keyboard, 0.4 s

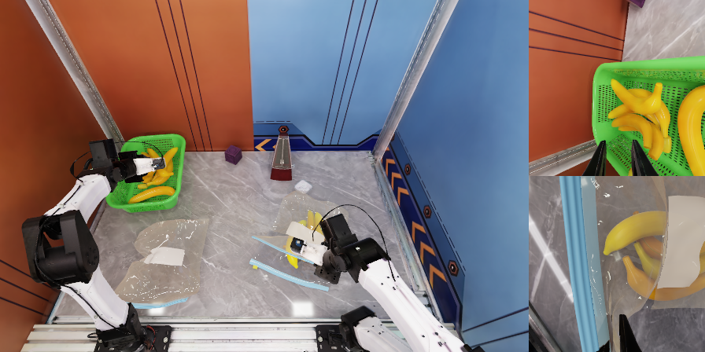R 158 764 311, -20 93 30, 40 -20 90, 7. L -415 679 643, 21 57 80, 12 79 -60, 23. Camera 880, 0 76 65, 100 0 0

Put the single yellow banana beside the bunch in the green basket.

R> x7 L> d3 r8 s5
